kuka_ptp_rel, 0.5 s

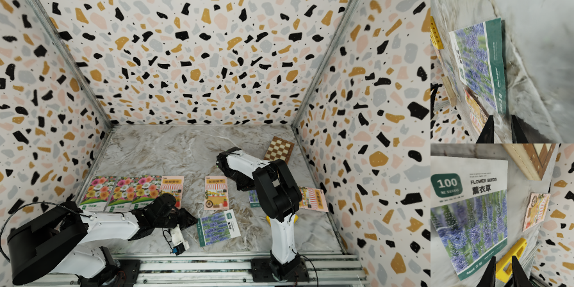R joints 28 118 81 -79 39 37, 302 -263 69, -1 -71 -70, 1 -70 71, 18. L joints -49 89 23 19 23 113, 165 19 18, 13 -73 -67, -11 66 -74, 19. Camera -57 -59 797, 64 -2 -77, -1 -100 1

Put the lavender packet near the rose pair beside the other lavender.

R: PTP_REL {A1 0.00, A2 0.00, A3 0.00, A4 0.16, A5 0.00, A6 0.00}
R: GRIP(19.3)
L: PTP_REL {A1 -0.46, A2 -0.34, A3 1.45, A4 0.38, A5 0.10, A6 -0.76}
L: GRIP(19.3)
